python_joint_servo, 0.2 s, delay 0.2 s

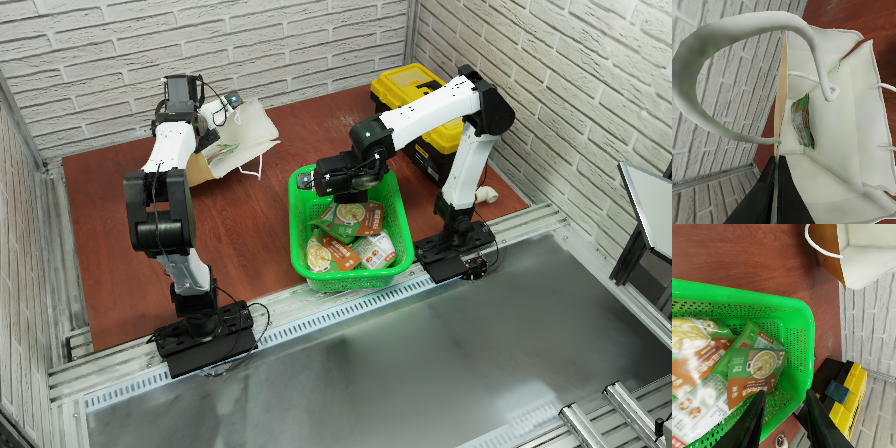R joints 87 82 65 -69 45 8, 134 -64 184, 70 2 -72, 70 -23 68, 39. L joints -18 71 62 -25 2 60, 366 177 257, 77 -28 -58, -64 -31 -70, 2. Camera -738 326 1025, 64 -28 -71, -40 -92 0
right.servo_j([1.521, 1.427, 1.130, -1.203, 0.787, 0.136])
right.gripper.move(0.039)
left.servo_j([-0.317, 1.247, 1.081, -0.442, 0.029, 1.053])
left.gripper.move(0.002)

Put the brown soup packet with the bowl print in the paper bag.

right.servo_j([1.636, 1.467, 1.005, -1.337, 0.738, 0.491])
right.gripper.move(0.040)
left.gripper.move(0.000)
